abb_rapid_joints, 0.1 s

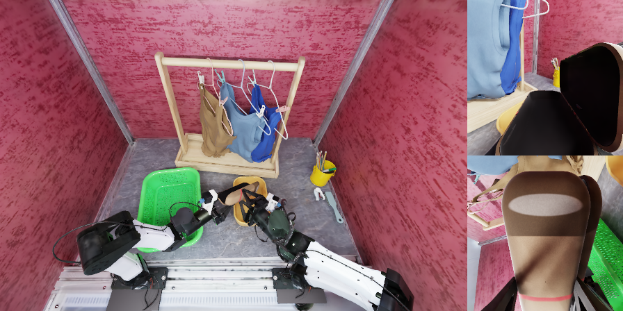R joints 52 44 20 17 15 108, 229 -85 236, 80 59 -10, -24 16 -96, 59. L joints -54 89 22 71 -1 -5, 243 -23 195, 60 -80 7, -80 -59 9, 61. Camera -120 -26 899, 64 -3 -77, 0 -100 3
T_ROB_R: MoveAbsJ [52.3,43.7,20.4,17.4,15.3,107.8], vmax, fine, tool0;
T_ROB_R: g_MoveTo 59.4;
T_ROB_L: MoveAbsJ [-54.0,89.1,21.7,71.5,-0.8,-4.9], vmax, fine, tool0;
T_ROB_L: g_MoveTo 61.3;

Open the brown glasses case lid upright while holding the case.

T_ROB_R: g_MoveTo 54.5;
T_ROB_L: g_MoveTo 49.6;
